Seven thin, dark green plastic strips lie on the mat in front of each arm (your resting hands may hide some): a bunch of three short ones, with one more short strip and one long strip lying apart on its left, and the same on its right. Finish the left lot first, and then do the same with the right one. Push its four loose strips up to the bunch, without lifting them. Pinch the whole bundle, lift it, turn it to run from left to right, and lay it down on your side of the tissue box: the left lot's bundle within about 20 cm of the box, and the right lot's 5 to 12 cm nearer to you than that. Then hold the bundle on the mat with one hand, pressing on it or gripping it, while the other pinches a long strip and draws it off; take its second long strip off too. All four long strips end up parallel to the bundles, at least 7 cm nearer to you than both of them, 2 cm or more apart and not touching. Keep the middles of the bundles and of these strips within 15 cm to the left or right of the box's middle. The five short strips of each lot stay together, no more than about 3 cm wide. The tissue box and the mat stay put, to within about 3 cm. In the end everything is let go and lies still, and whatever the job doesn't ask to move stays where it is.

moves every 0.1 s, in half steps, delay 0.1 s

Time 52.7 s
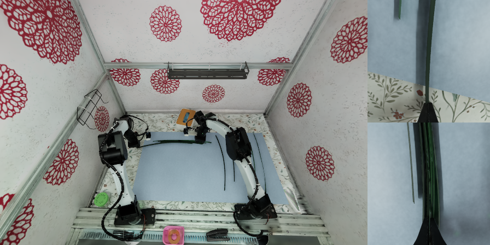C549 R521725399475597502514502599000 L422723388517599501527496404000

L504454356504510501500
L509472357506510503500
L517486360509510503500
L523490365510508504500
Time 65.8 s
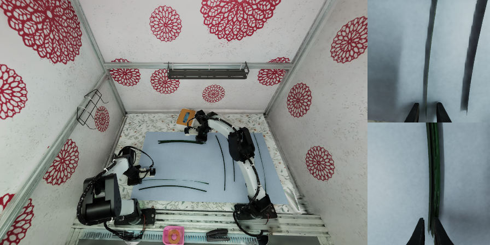C549 R524719394476597502514501599019 L435726332513599502514500401022

R615448397505490477538 L510442501517500497500
R625450393508488474526 L508436497514500497500
R629462400510488473537 L497442494504500496505
R628476404510488473524 L486448494499500493505
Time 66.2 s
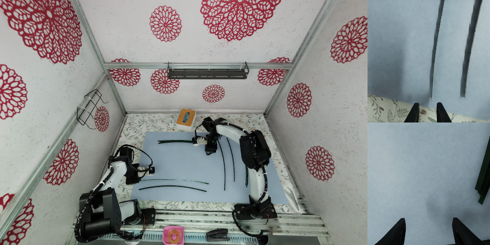C549 R542717371490599495508505600068 L434717334511599513514512402024

R601500431510490479521 L489466492496502493500
R576518457510490484510 L499482490496504493500
R541520493514494491505 L511494489496508493500
R520516514516496498500 L511496494499506493500
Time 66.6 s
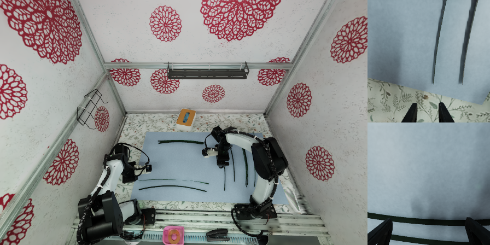C549 R555721358500600492505508600089 L432713333510599512516510402027

R507496527518498501500 L511494497499506493500
R504486527517498503500 L511494500499506493500
R506482520513498501500 L511494500501504493500
R507482515510500501500 L509496503501502493500
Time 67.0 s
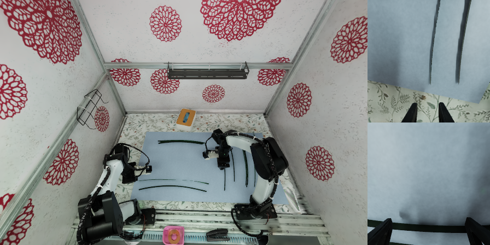C549 R556724359501600495504505600089 L432713332511599511514509401027

R507482513508500500500 L506498503
R507482513508500500500 L503498503
R506482511508500500500
R504484510507500501500
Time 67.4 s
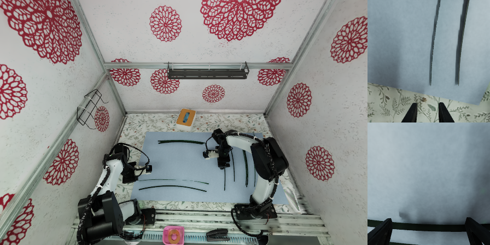C549 R556724360501600497503503600089 L433713333514598511513510401027

R503488506
R500496503
hold
hold
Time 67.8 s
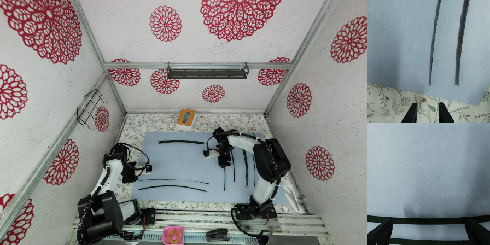C549 R557722361500600500503500600089 L433713333514598511514509401027

hold
R500506500
R501512499
R501516499
R503520497
R503520497
R501522499
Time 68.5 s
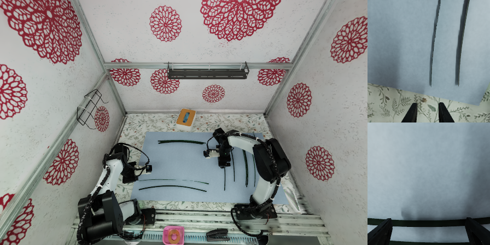C549 R557723361500600500503500600089 L433713333514598511514509401027

R503524497
R501526499
R503528497
R503530497
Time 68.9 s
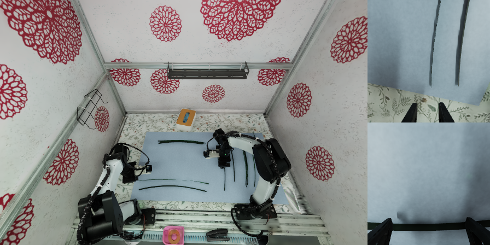C549 R557724361499600502503498600089 L433713333514598511514509401027

R504530496
R504530496
R504530496
R504530496
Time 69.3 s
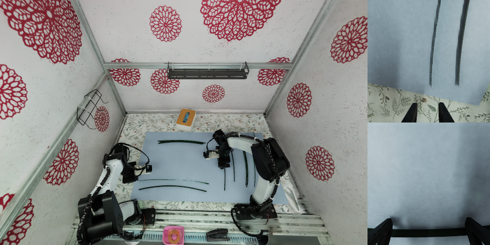C549 R557727362499600502503498600089 L433713333514598511514509401027

R504530496
R503530494
R500500500500500500500
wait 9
R507496501499500499500
R517492500494502497500
R540490500496504499500
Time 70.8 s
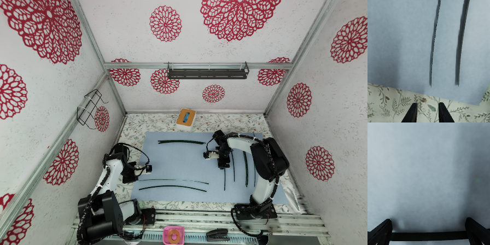C549 R557727362499600502503498600089 L433713333514598511514509401027

R559488497496506499500
R573490494497506500500
R579492485496506499500
R580494484496504499500
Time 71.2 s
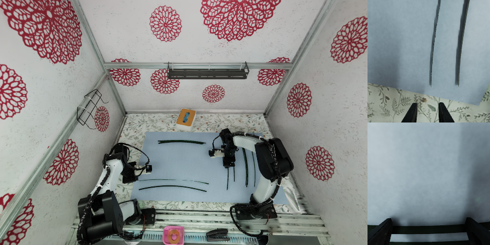C549 R568726363500600501510499600089 L433713333514598511514509401027

R579496485496504499500
R580498484496504499500
R578498484497502500500
R575498484
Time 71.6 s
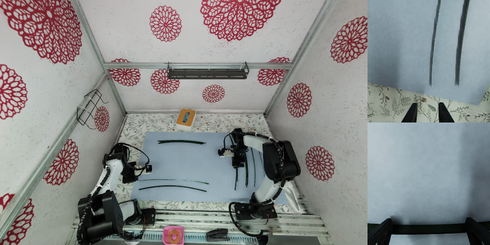C549 R582727362500600500516500599089 L433713333514598511514509401027

R571496488
R552496490
R537496491499494499500
R506494491499494499500
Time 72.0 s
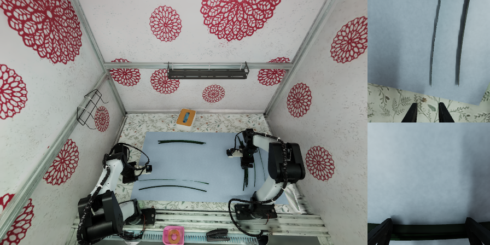C549 R592726361500600500517500599089 L433713333514598511514509401027

R486492492
R483474492
R487458490
R510450490497500503500
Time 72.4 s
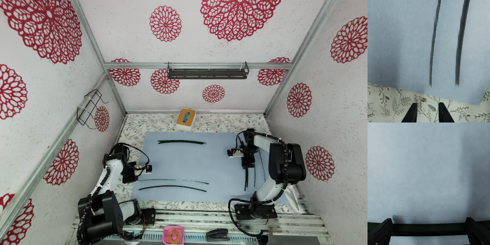C549 R592725360500600501514499599089 L433713333514598511514509401027

R532448495499502507500
R582460494499502516500
R623472489497502523500
R644488487499498527500
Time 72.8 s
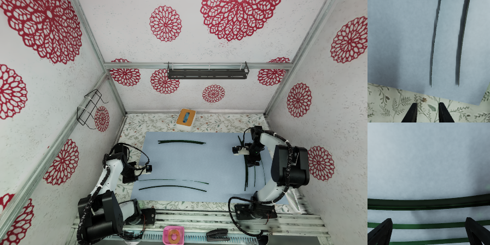C549 R605718361497600503521497598089 L433713333514598511514509401027

R641502490499490530500
R596524491497486528500
R559534494499484527500
R513538496499484521500
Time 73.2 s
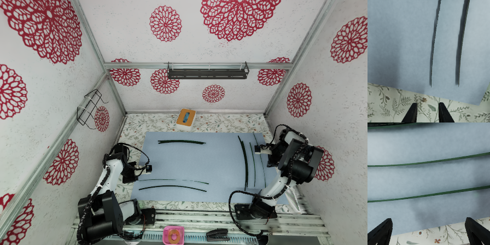C549 R628719359489599504524498597089 L433713333514598511514509401027

R492538500499486516500
R486532503500492511500
R486530503500496508500
R484526499499498510500
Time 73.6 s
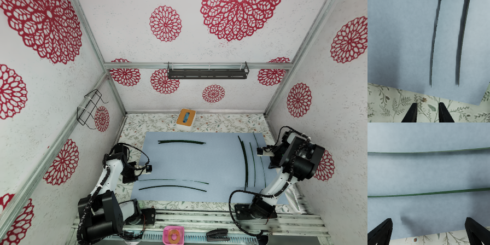C549 R630724360485599504519499598089 L433713333514598511514509401027

R483520497497498509500
R484514496497498509500
R483512494496498510500
R482512493496498510500
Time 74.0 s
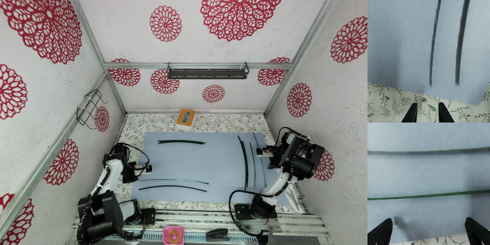C549 R630725360485599505518498598089 L433713333514598511514509401027

R482512493496500510500
R484510493494500509500
R487506493496500507500
R491502494
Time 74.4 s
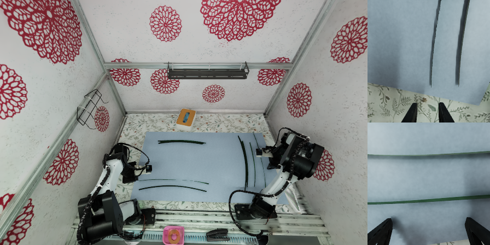C549 R628727360482598504518499598089 L433713333514598511514509401027

R496498496
hold
hold
hold
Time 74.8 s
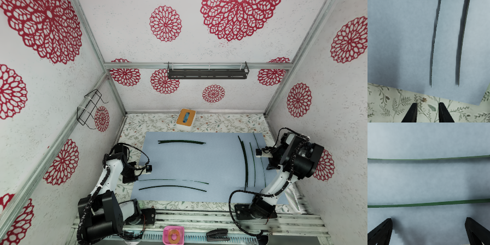C549 R628727359480598503518500598089 L433713333514598511514509401027

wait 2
R496496501
R489492503
R473490502
R459490502
R448488502
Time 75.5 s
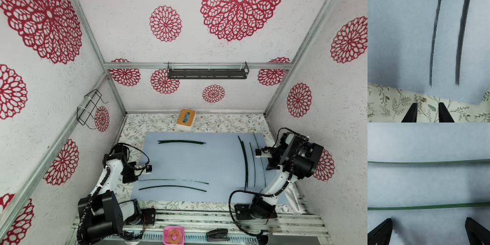C549 R626727359480598502517501599089 L433713333514598511514509401027

R445490505
R449490509504504496500
R452490512504504496500
R453490510507506496500
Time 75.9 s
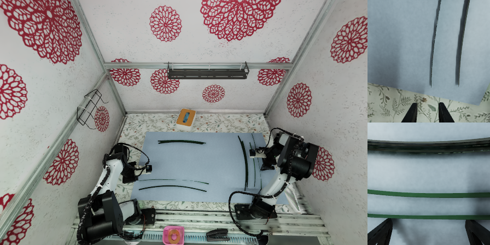C549 R617727358479598500515503599089 L433713333514598511514509401027

R455490512507506496500
R453490510507506496500
R452490515507504496500
R452490515508502497500
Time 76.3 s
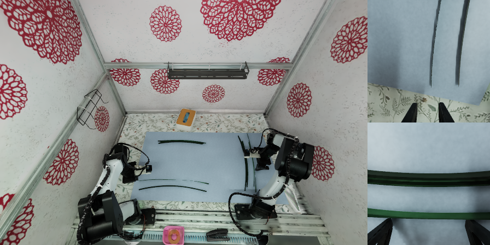C549 R608727358480598499514504599089 L433713333514598511514509401027

R453490513508502497500
R463490514507502499500
R472490514507502499500
R494484514508504497500
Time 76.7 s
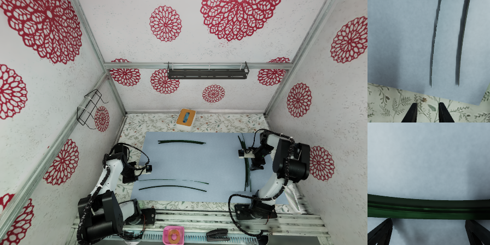C549 R601727358480598498512504599089 L433713333514598511514509401027

R510478513508504497500
R511464511508504497500
R509448514508502497500
R507440515510516499500
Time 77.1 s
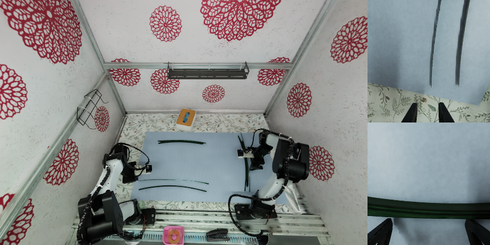C549 R601726358480598498513505599089 L433713333514598511514509401027

R504442516511530497500
R499456510510564499493
R496466510508594500493
R492480509509618503490
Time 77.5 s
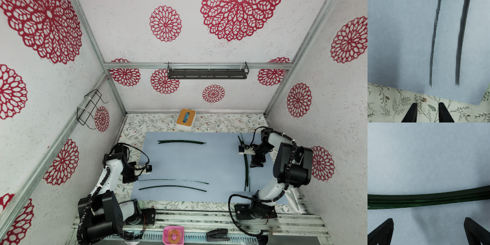C549 R601719359482598504528502596085 L433713333514598511514509401027

R492486514511632503494
R492488523513640501491
R493486530514644500494
R499492533516644498491
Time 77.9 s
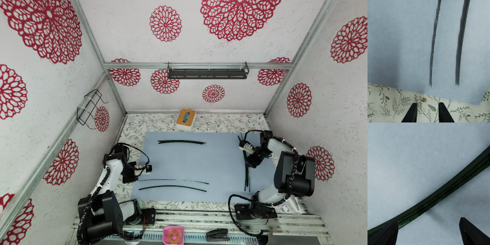C549 R598719357485598512577503563073 L433713333514598511514509401027

R503496531516644496494
R509508528517620494495
R513516530517596494500
R517522531518564493500
